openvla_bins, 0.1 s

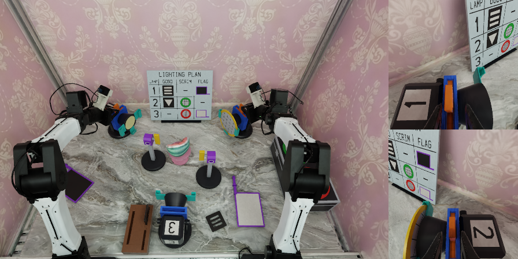R 217 -92 983, -45 -26 85, 86 -37 34, 22. L -342 -81 988, 41 -24 88, 87 39 -30, 28. Camera 879, 1 -63 -77

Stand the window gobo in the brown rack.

128 128 128 128 128 128 62 129 128 129 128 129 129 73
